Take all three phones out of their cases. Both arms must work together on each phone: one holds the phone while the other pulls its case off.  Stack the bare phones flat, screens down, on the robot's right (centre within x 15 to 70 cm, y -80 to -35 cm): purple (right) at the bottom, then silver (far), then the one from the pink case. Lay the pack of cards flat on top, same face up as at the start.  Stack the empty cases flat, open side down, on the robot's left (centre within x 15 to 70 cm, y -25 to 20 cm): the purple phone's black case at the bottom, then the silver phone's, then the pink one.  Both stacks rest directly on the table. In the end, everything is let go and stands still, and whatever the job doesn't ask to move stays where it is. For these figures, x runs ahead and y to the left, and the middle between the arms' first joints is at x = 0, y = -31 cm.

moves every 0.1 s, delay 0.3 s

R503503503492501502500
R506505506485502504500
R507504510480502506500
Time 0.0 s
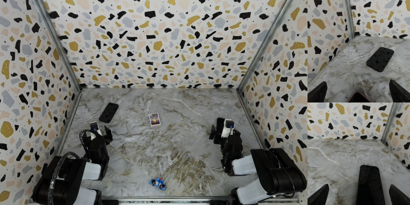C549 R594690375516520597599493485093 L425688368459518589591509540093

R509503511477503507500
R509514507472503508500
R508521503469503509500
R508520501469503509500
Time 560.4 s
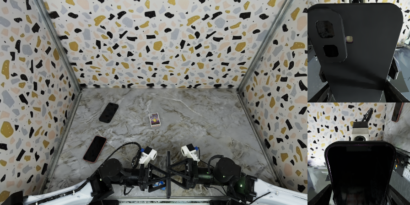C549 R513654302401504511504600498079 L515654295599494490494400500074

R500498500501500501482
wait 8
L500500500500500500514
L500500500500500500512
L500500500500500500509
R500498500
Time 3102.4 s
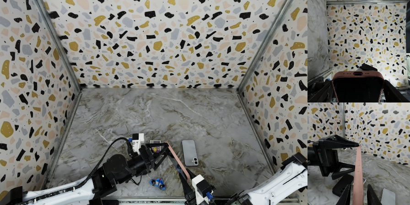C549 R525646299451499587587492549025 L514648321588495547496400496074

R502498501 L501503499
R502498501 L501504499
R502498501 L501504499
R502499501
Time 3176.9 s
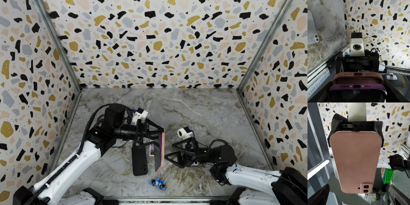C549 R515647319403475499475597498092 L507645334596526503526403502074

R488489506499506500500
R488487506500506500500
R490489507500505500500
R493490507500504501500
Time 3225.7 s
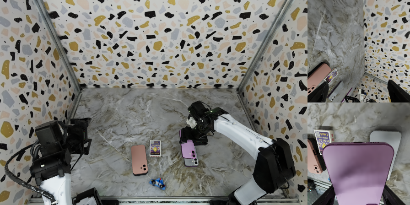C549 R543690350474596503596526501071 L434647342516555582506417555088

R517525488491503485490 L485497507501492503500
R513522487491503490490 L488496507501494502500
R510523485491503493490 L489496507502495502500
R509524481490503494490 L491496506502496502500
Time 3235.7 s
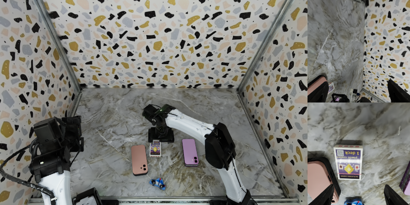C549 R509700356498600502600502500077 L425647344499557582499418557088

R493514500498501497500
R496514500498501497500
R498513500498501498500
R501514500498501497500
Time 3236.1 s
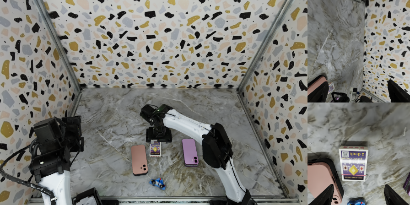C549 R507700356498600502600502500077 L425647344499557582499418557088

R500514500498501498500
R500514500498501498500
R500512500
R500508500
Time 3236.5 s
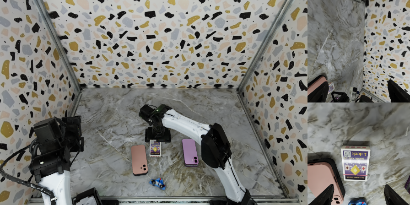C549 R506700356498600502600502500077 L425647344499557582499418557088

R499504501
hold
hold
R496508500
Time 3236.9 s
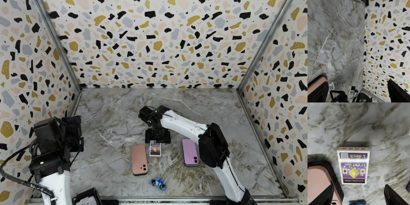C549 R506703356500600500600500499077 L425647344499557582499418557088

R493516498500502500500
R493521497
R494524496
R498522496
R500518498
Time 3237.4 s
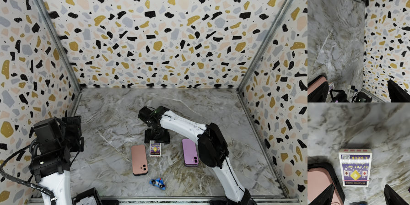C549 R505705356500600500600500498077 L425647344499557582499418557088

R501515499
R500514499
R501513499
R502513498
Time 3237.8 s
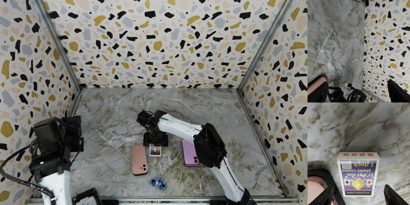C549 R504711355500600500600500497077 L425647344499557582499418557088

R502513498
R502513497
R502510497
R503508497
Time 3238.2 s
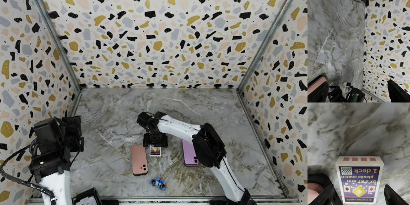C549 R503714356499600501600501497077 L425647344499557582499418557088

R502506497
R503505497
R503505497
R503505496
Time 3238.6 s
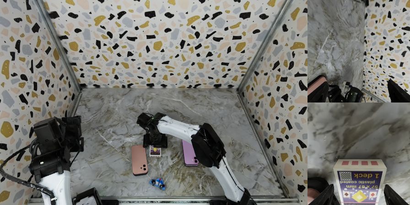C549 R503715356499600501600501497077 L425647344499557582499418557088

R503504497
R502503497
R501501499
hold
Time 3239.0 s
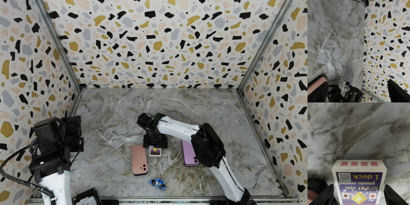C549 R504716356500600500600500497077 L425647344499557582499418557088

hold
hold
R499500500500501500475
R499500500500501500475
R499500500500501500487
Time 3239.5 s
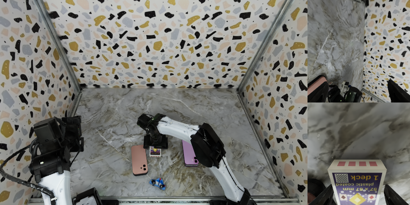C549 R504717355500600500600500497077 L425647344499557582499418557088

R499500501500501500493
R499499501500500500493
R499499501500500500493
hold
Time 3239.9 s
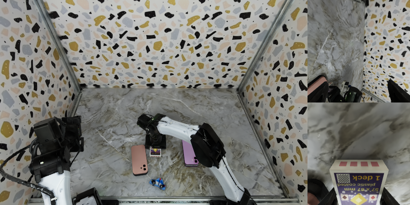C549 R504717355500600500600500496060 L425647344499557582499418557088

hold
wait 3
R500485501
R500471501
R508459500
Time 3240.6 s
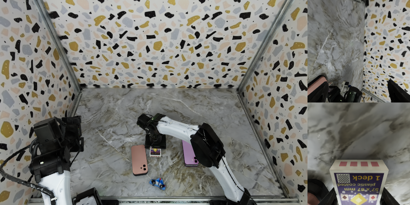C549 R504717355500600499600500496060 L425647344499557582499418557088

R517452499
R534461496
R544464497
R552469499502499502490
